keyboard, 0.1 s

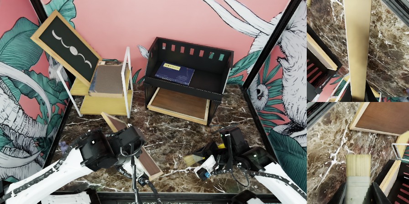R 193 722 292, -59 76 27, -50 -61 62, 37. L -73 648 271, 23 90 37, -75 40 -52, 14. Camera 880, 0 77 63, 100 0 0

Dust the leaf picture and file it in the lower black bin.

R> d6 r2 w1 e2 x37 L> d2 f2 w1 q1 x14
